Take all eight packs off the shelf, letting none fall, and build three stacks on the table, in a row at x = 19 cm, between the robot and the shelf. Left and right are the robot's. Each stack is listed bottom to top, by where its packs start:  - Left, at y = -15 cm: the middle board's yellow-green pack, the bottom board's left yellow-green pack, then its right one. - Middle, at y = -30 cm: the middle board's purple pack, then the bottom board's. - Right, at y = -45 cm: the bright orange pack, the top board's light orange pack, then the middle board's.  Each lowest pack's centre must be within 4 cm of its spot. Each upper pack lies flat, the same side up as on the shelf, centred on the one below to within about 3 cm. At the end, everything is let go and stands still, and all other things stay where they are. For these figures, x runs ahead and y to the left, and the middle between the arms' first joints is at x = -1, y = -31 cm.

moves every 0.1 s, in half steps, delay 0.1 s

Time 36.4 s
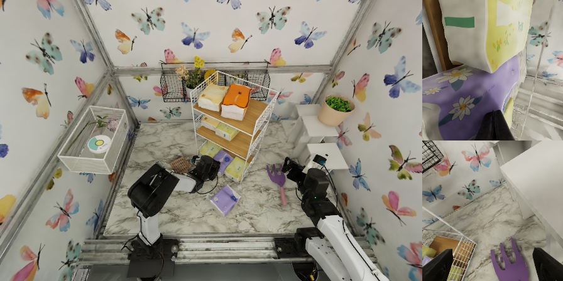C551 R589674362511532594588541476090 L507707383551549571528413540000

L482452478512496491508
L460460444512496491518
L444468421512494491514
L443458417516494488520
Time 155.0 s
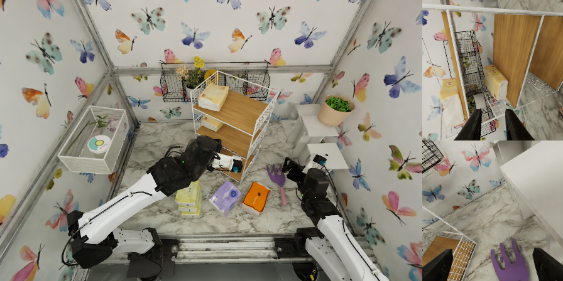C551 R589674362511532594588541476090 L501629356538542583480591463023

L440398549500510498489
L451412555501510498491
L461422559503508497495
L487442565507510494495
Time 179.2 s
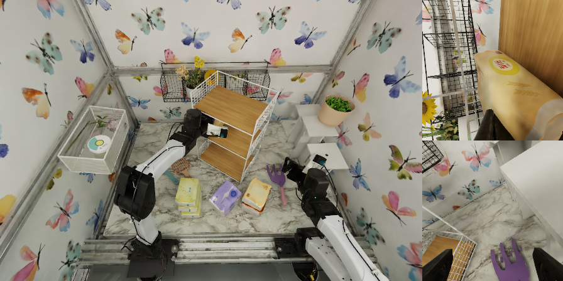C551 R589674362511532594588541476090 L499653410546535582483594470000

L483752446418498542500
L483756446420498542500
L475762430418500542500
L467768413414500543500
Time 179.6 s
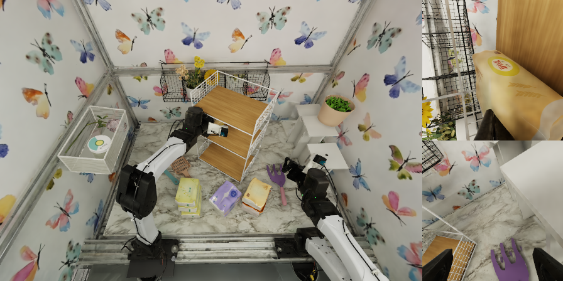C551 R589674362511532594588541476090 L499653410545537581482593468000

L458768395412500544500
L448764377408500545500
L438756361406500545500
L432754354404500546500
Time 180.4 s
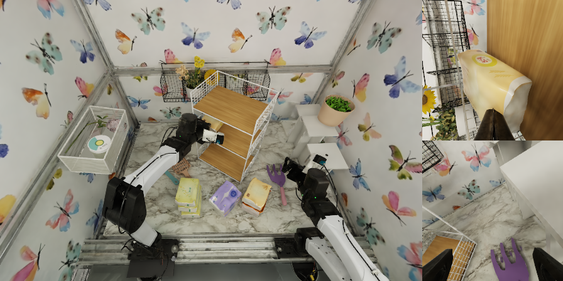C551 R589674362511532594588541476090 L493653398545539581481592466000

L436740363409500540500
L445722382416500537500
L469628431450502522500
L493528479485502506500
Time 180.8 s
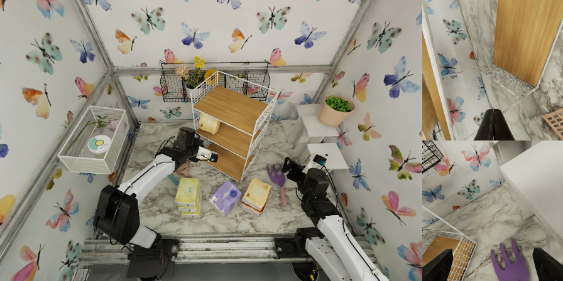C551 R589674362511532594588541476090 L485679381536570562468572438000

L506466509507502494500
L513436520518502490500
L517402527527502485500
L518376533537502481500
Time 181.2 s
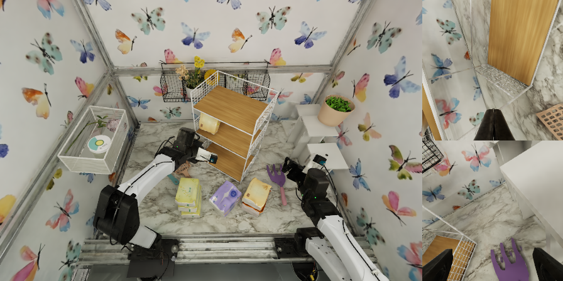C551 R589674362511532594588541476090 L485675383537567565469575441000

L521364534540502480500
L521362534540502480500
L517386529533502484500
L516406523528502487500
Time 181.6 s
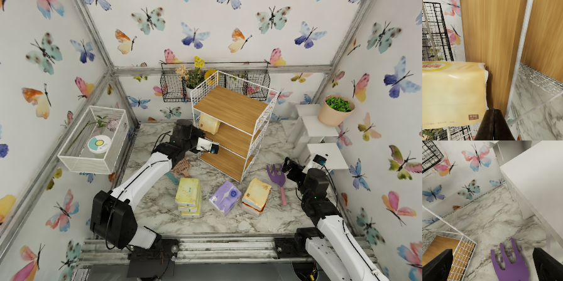C551 R589674362511532594588541476090 L488653389543547577477588459000

L504450499515504492508
L497482480505506497508
L477498446498508500519
L461510421492510502514
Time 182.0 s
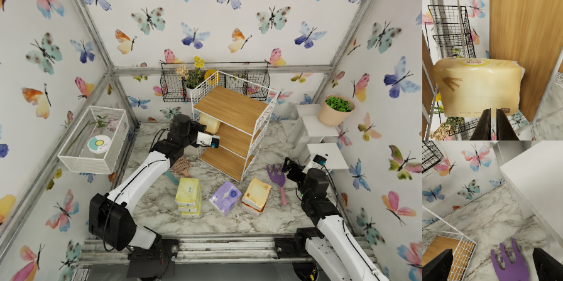C551 R589674362511532594588541476090 L489646389545540580480592466009

L456512418494510501521
L458512426494508501514
L477526454498506500526
L491542480502504500519
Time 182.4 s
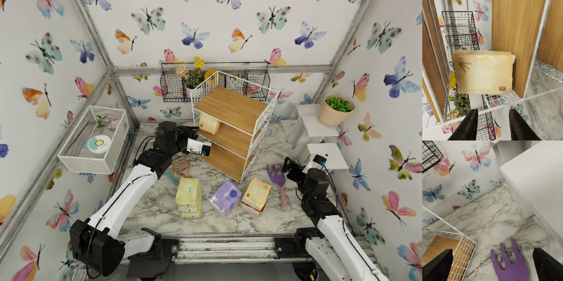C551 R589674362511532594588541476090 L481642378548536580481593470037

L505564503502504500533
L510568516503502497523
L510560516502502500520
L509558512496502501509
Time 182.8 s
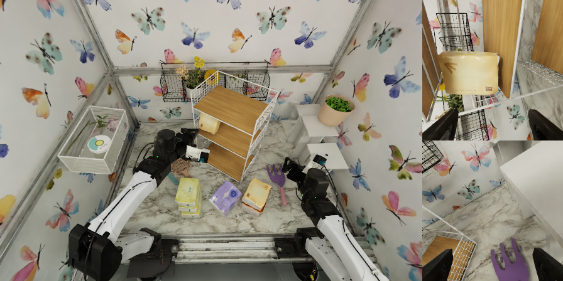C551 R589674362511532594588541476090 L480651377549535580481594471078

L508544508494502501505
L505534505
L505526503
L504528501
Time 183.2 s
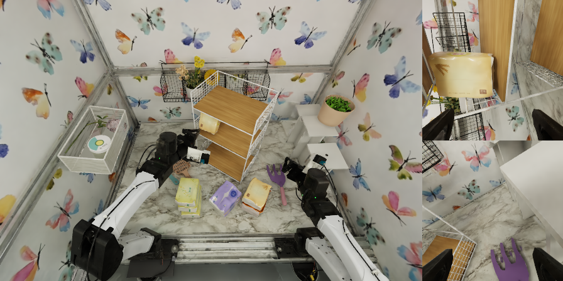C551 R589674362511532594588541476090 L481653378549534580481594471083

L504530501494502501500
L504530501494502501500
L504528501494502501500
L502516500
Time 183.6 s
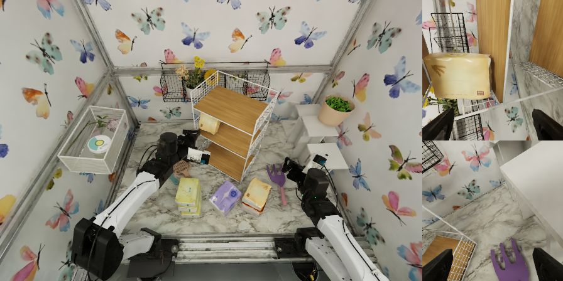C551 R589674362511532594588541476090 L481655378549536579481593470083

L502504500
hold
hold
L502492508498498500494
L506484515496494499494
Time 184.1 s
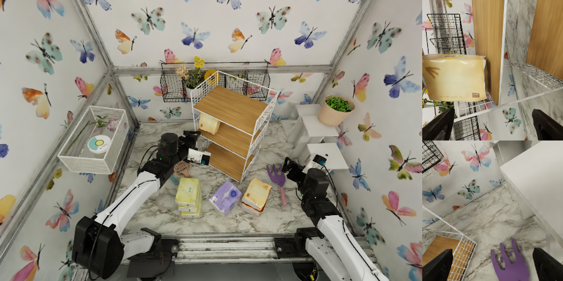C551 R589674362511532594588541476090 L481656378550537579480593469082

L517472537494492499488
L526458556496490499488
L533450568498488500488
L536454565498490500488
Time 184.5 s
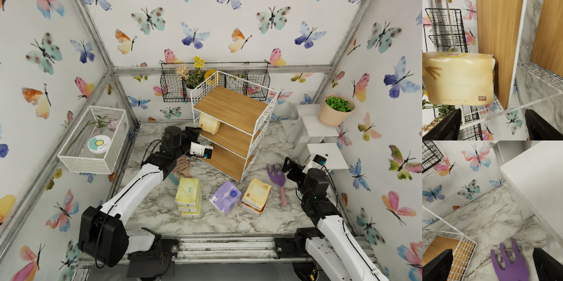C551 R589674362511532594588541476090 L485652386547538580481593468064

L534464556500492498488
L528468547503494497488
L521488536501494498488
L520498532501496498488
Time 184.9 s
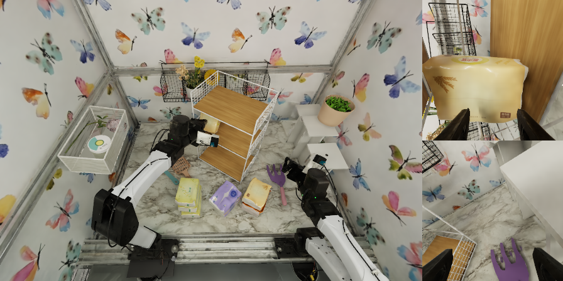C551 R589674362511532594588541476090 L489649394546537580481593468048

L514516517496496501488
L508528506490496502488
L504526499489496505488
L501532498489496505488
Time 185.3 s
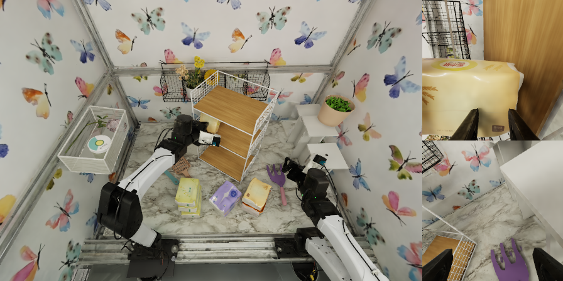C551 R589674362511532594588541476090 L490653397546540580480592465029

L511510510496496501488
L518486524503496497488
L525480535507496494490
L531470542511496493493
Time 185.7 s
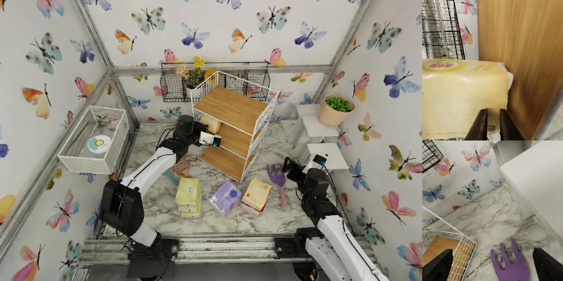C551 R589674362511532594588541476090 L492656399545541579480591464008

L530474540511496493495
L530480540511496493500
L527482535511496493500
L524484531511496493500
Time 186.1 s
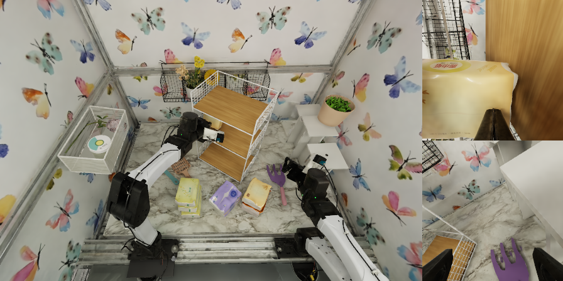C551 R589674362511532594588541476090 L495656405546538581482593467000

L519480518513498493500
L514476509512498491500
L514450505521498487500
L513438503527498483500
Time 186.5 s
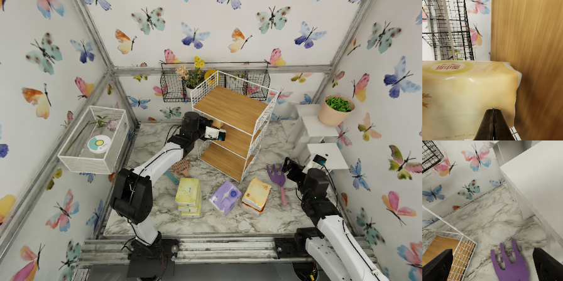C551 R589674362511532594588541476090 L497654407547532583484595472000

L510440498525488486507
L505440495523478486507
L519448475520466489515
L529450456518456490512
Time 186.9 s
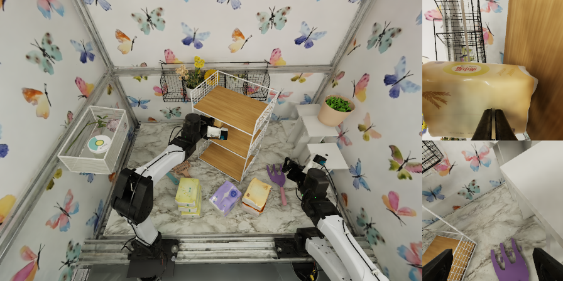C551 R589674362511532594588541476090 L500651407543523587489597480009

L542452443519456491517
L542452443516458490511
L527456457514468490510
L513464470510478491500
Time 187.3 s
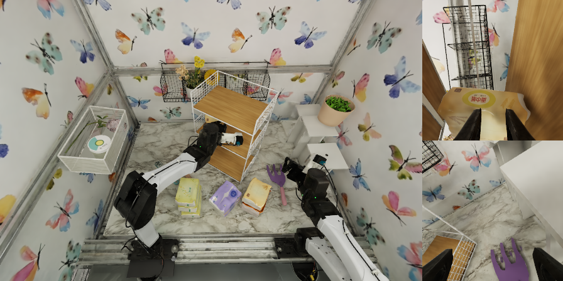C551 R589674362511532594588541476090 L511649398534518592491598484027

L499470486506484492500
L490474494504488493500
L489476496504490493500
L493476496504492493500
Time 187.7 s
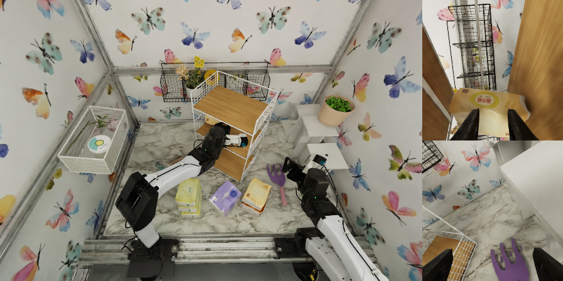C551 R589674362511532594588541476090 L513648396529516594492599486030

L495476495505494495500
L495476495505494495500
L497478495503496495500
L499480494503498495500
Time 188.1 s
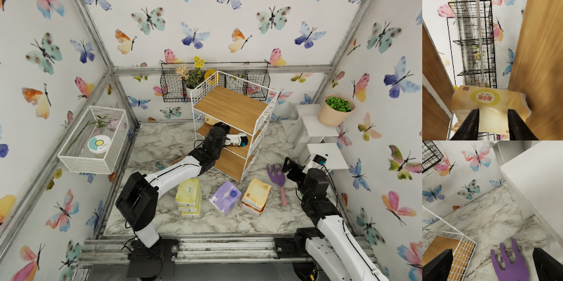C551 R589674362511532594588541476090 L512648396527515595493599486030

L499482496
L498482499
L500486498
L500490500
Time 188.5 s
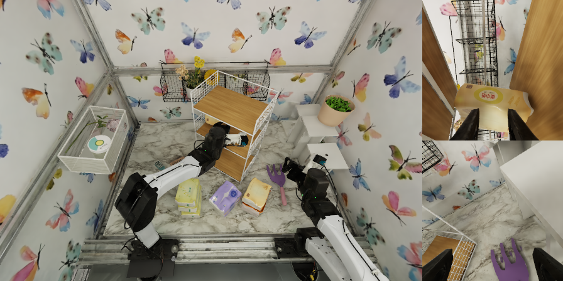C551 R589674362511532594588541476090 L512646396526514595495599487030

L500494500
L502494501
L500494502
L502496501
hold
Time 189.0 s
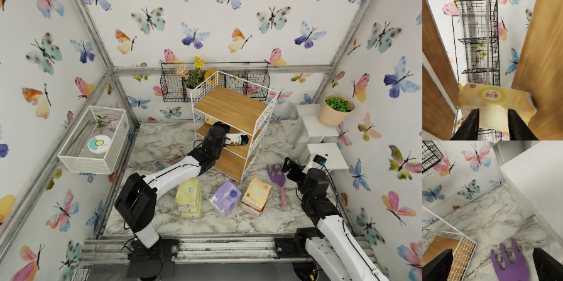C551 R589674362511532594588541476090 L512645396526513596495599487030

hold
hold
L503516505499498513507
L505530513498498525507
L502542533495494532517
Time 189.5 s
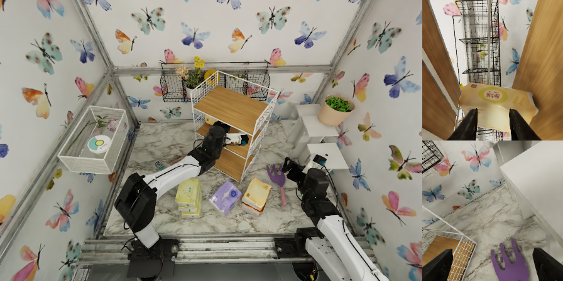C551 R589674362511532594588541476090 L512643396526512596494599489036

L502562551493492539513
L503574557488494534512
L502574551486500528505
L481564540489496521500
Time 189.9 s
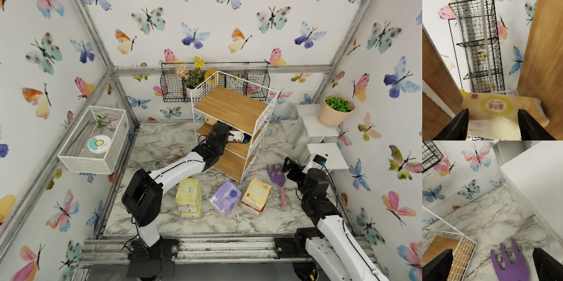C551 R589674362511532594588541476090 L514646402523515596484598488054

L468556530491492514500
L462554523491488514500
L458556520489484515500
L459554518489482515500
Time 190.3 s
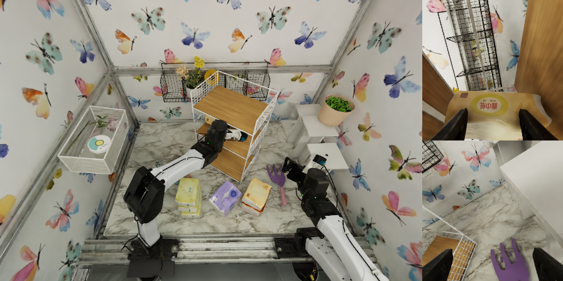C551 R589674362511532594588541476090 L510647404520516597482598488054

L459554518491482514500
L461546509493486512500
L463538501496490509500
L460538489498492507500
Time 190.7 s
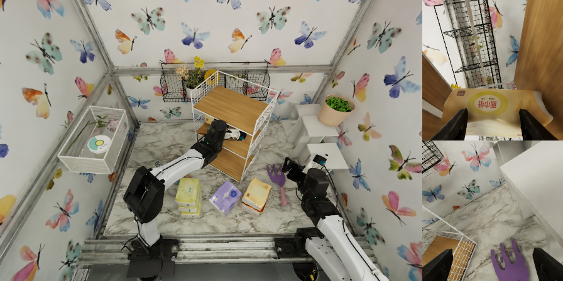C551 R589674362511532594588541476090 L509647405517516597482598487054

L456530478498494507500
L455518474501496506500
L456512471503496505500
L459510475507498502500
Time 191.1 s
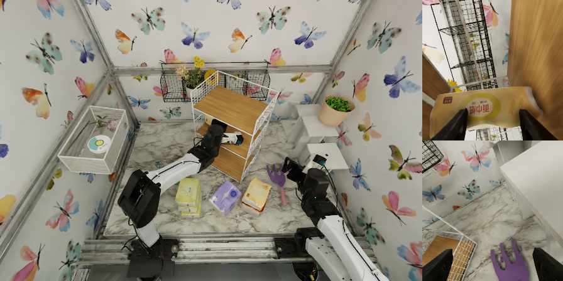C551 R589674362511532594588541476090 L505650400517516597481597487054

L462508478509498502500
L465510482507498502500
L468512485505500503500
L475514492
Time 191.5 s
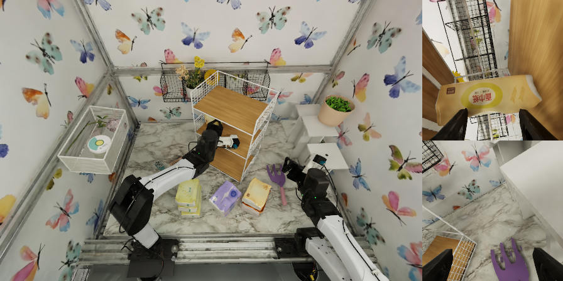C551 R589674362511532594588541476090 L501649396517512598483598491054

L481516498
L488520501
L490524502497500505500
L490526500498500507500
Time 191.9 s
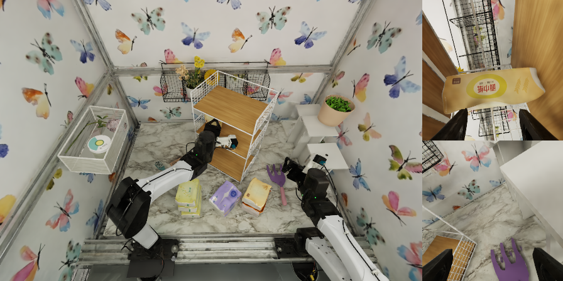C551 R589674362511532594588541476090 L499647395517510598484598493054

L490526500498500507500
L492522502497500505500
L496510501
hold
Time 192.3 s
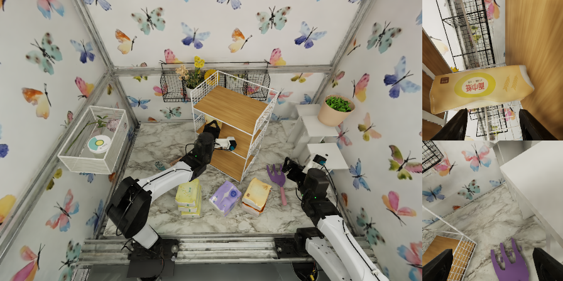C551 R589674362511532594588541476090 L498650395517512598481598492054

hold
hold
L514492497500498500500
L525484492502494500500
L548478486502494500505
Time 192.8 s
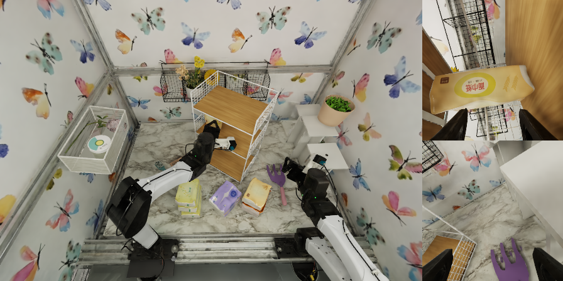C551 R589674362511532594588541476090 L498650395516511598481598492054

L568474482502496500505
L571478504506492499505
L562490528506486499500
L546504557504480501500
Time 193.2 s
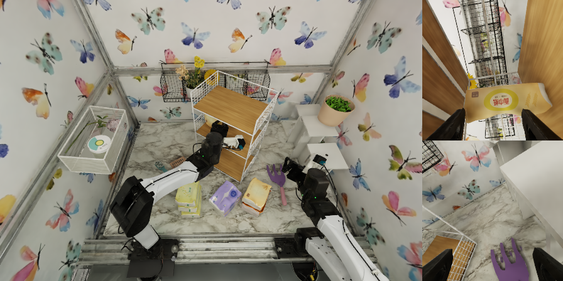C551 R589674362511532594588541476090 L507644393517507598484599496061

L539504569506478501500
L519502563506480499500
L503502555504482499500
L485508539500484500500
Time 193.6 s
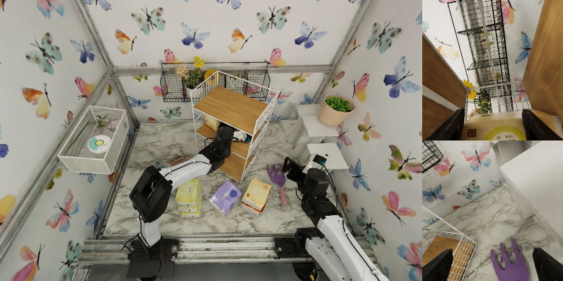C551 R589674362511532594588541476090 L514645403509504600484599497061

L473512533500484502500
L467516526499482502500
L466518522499480502500
L460518522497478503500
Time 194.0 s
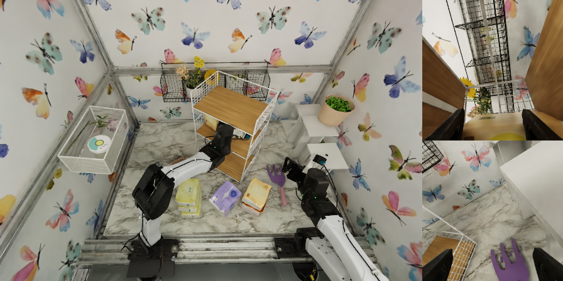C551 R589674362511532594588541476090 L512644405506503600484599498061

L456518523497476503500
L462518513494474501500
L468518504492470502500
L464518496492466502500
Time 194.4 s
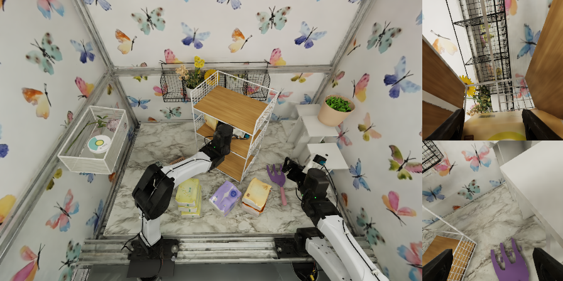C551 R589674362511532594588541476090 L510644405504503600485599497061

L461516491492462502500
L458516489492462502500
L458516487493462504500
L458514487493464504500
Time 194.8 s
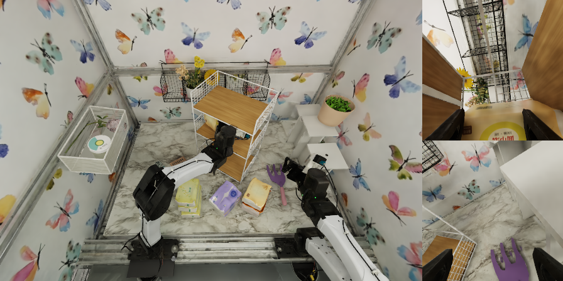C551 R589674362511532594588541476090 L508646403494505600485599494061

L459510485493464504500
L461506485494468501500
L463498482496470501500
L464500480498476499500
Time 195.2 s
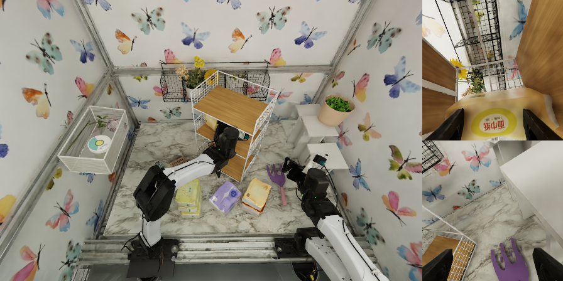C551 R589674362511532594588541476090 L505647401484507598484598490061

L464502478496480499500
L462500478498484499500
L462502478498488500500
L477502481498494500500
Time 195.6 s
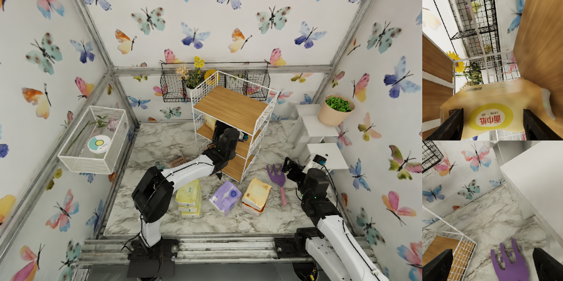C551 R589674362511532594588541476090 L502647398481508598485598489061

L494500485498498500500
L507500486500500500500
L515500486500502500500
L509500487
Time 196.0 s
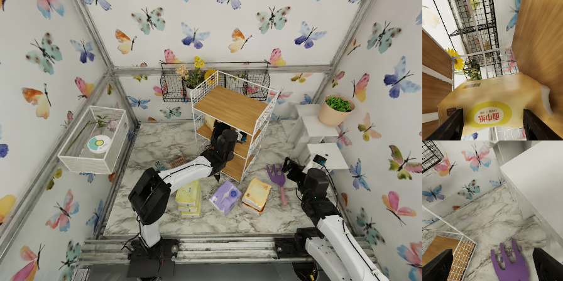C551 R589674362511532594588541476090 L502648397481509598484598488061

L508500490
L506500490
L506498490
L506498490
L506498490
L504498493
L501498494
L497498497
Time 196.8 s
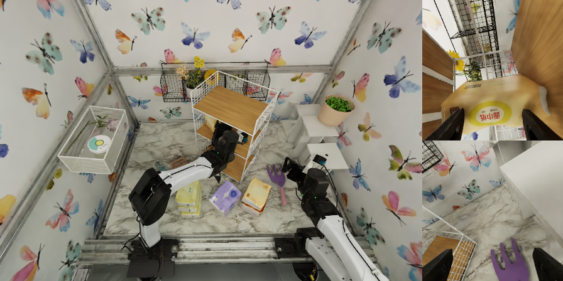C551 R589674362511532594588541476090 L503647396482508598484598489061

hold
hold
hold
L502504500
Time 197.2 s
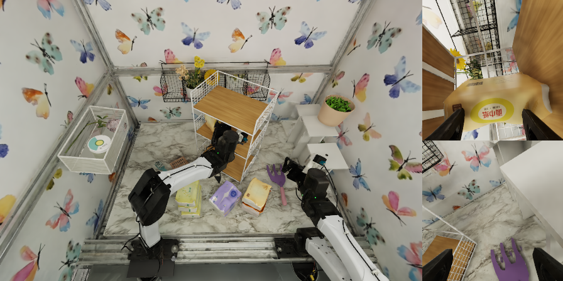C551 R589674362511532594588541476090 L502647396481508598485598489061

L502504500
hold
hold
hold
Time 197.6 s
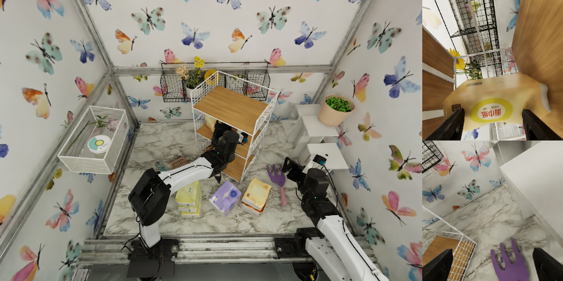C551 R589674362511532594588541476090 L503647396481508598484598489061

L483500506500494498500
L465498510501486498500
L458498512501484498500
L460496512503484497500
L458496514503484497500
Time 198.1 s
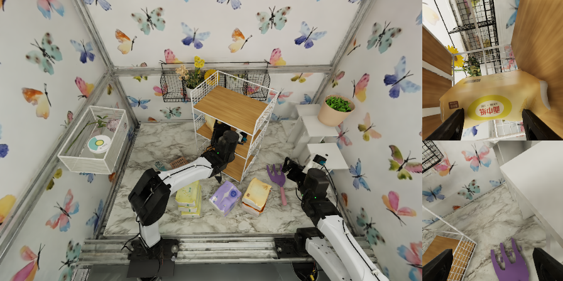C551 R589674362511532594588541476090 L500647396477508597485598488061

L460498514503486497500
L461498516503486497500
L459498516503486497500
L466498514503496497500
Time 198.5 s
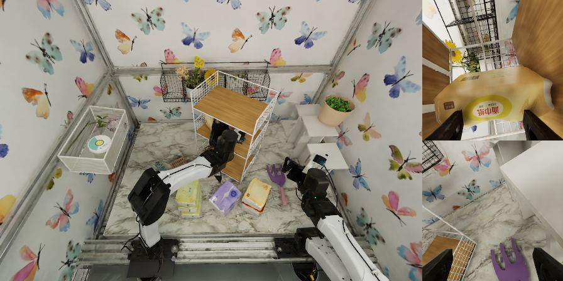C551 R589674362511532594588541476090 L499647397475508596486598488061

L472498513501504498500
L472498511501510498500
L474496510502512500500
L473496508502514500500
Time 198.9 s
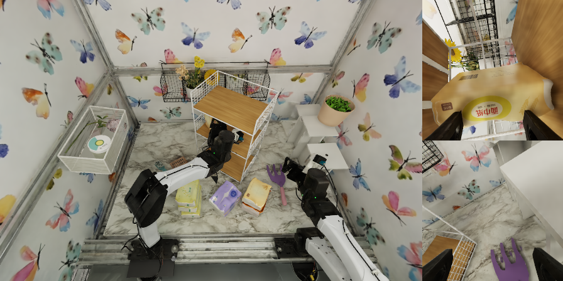C551 R589674362511532594588541476090 L497647396479508597486598489061

L477498508502514500500
L479498507502516500500
L481498509502516501500
L483496508502518501500
